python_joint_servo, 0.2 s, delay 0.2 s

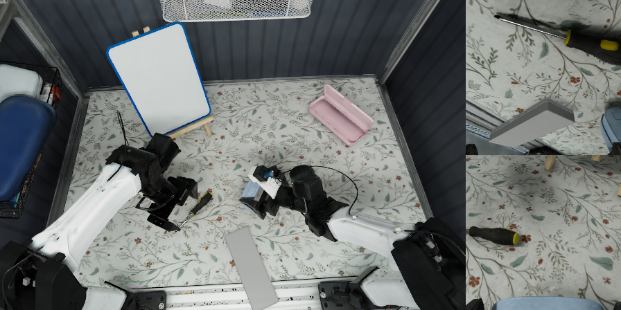R joints 30 87 29 27 -25 -14, 286 -43 92, 43 78 -46, 87 -50 -3, 86. L joints -24 91 71 -73 22 -84, 217 139 125, -20 -34 -92, 87 -49 -1, 88. Camera 19 10 836, 45 0 -89, -5 -100 -2
right.servo_j([0.532, 1.520, 0.508, 0.479, -0.445, -0.237])
right.gripper.move(0.086)
left.servo_j([-0.415, 1.590, 1.239, -1.271, 0.381, -1.457])
left.gripper.move(0.088)

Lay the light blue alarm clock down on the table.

right.servo_j([0.524, 1.600, 0.488, 0.659, -0.470, -0.231])
right.gripper.move(0.070)
left.gripper.move(0.089)
